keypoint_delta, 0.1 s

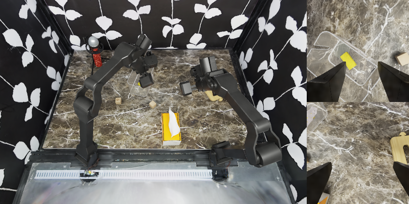R 191 678 474, -17 82 54, 95 0 30, 86. L -45 683 547, 26 92 29, 31 20 -93, 44. Camera 859, -1 87 49, 100 1 0

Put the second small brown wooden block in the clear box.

R500500500504500501496500498 L515528492475505479509509477
